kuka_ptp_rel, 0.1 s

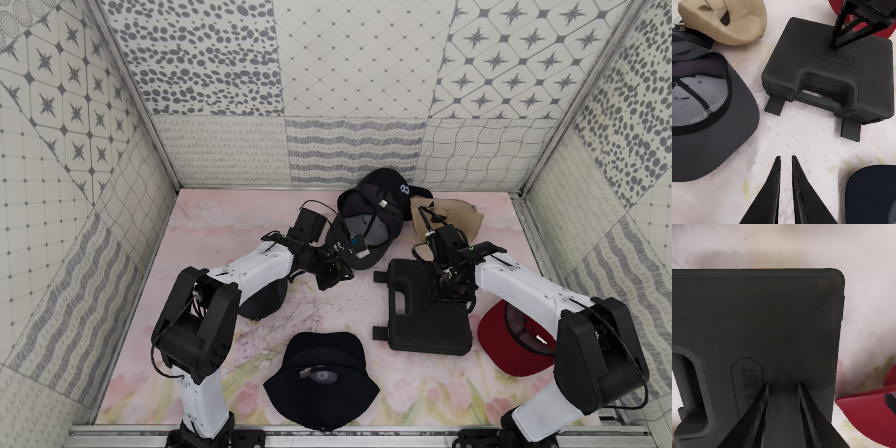R joints 22 93 65 -51 9 26, 312 -210 80, 22 -8 -97, -11 -99 5, 32. L joints -26 106 74 -26 32 40, 358 27 105, 15 -67 -72, -97 -24 1, 12. Camera -109 69 884, 63 -1 -78, 0 -100 1

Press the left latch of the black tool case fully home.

R: GRIP(32.3)
L: PTP_REL {A1 -0.02, A2 3.45, A3 2.62, A4 0.41, A5 1.26, A6 1.67}
L: GRIP(11.6)
